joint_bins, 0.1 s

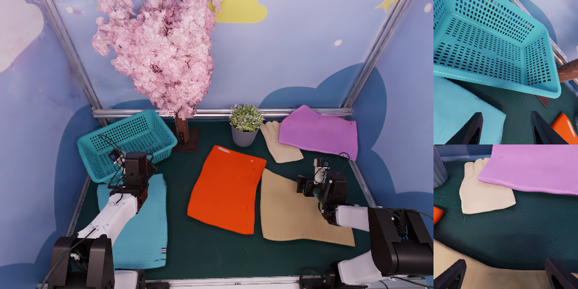R joints -3 84 24 30 -2 0, 372 -318 70, 85 -2 -53, -3 -100 -2, 91. L joints -3 76 41 -1 -14 -47, 385 324 146, 80 20 -56, 52 -69 50, 56. Camera -125 78 885, 64 -3 -77, -3 -100 2

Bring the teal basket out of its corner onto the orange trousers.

128 128 128 128 128 128 255 128 131 133 122 127 113 154
